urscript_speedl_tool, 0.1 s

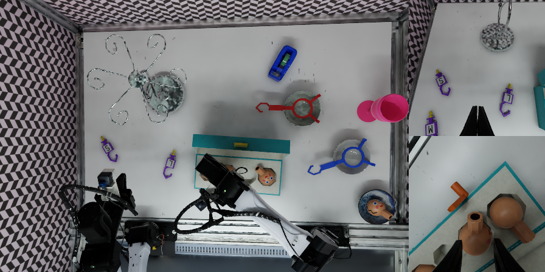R -38 972 -171, -16 98 -15, -70 -1 71, 36. L -329 851 -146, -1 71 71, 100 0 1, 0. Camera 1071, -10 99 -2, 100 10 0

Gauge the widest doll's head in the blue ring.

speedl(in_tool([0.000, 0.000, 0.000, 0.00, 0.04, 0.00]), a=5) # right
rq_move(156) # right
speedl(in_tool([0.000, 0.000, 0.000, 0.00, 0.00, 0.00]), a=5) # left
rq_move(254) # left
